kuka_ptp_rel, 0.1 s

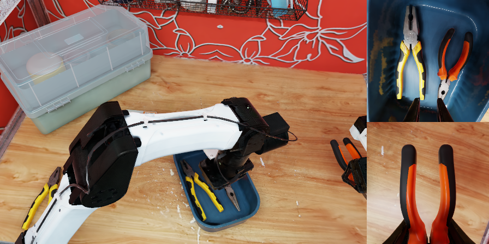R joints -17 70 52 -53 -14 -34, 260 -346 138, 39 12 -91, 32 -95 1, 46. L joints -59 127 110 -74 -8 -97, 238 -47 83, 10 10 -99, 61 -79 -2, 24. Camera -109 1 724, 62 7 -78, 13 -99 1

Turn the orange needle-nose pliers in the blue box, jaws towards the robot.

R: GRIP(2.2)
L: PTP_REL {A1 -0.09, A2 -0.04, A3 -0.08, A4 0.04, A5 0.00, A6 -0.08}
L: GRIP(22.9)
